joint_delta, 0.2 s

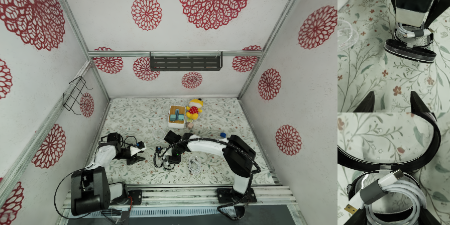R joints 56 109 73 -39 -11 -28, 201 45 43, 1 32 -95, 100 -8 -2, 58. L joints 9 73 34 -46 47 82, 204 214 83, 19 -72 -67, -97 -25 0, 44. Camera -134 62 879, 64 -1 -77, -2 -100 0

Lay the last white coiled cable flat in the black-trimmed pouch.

R511465469549486518494
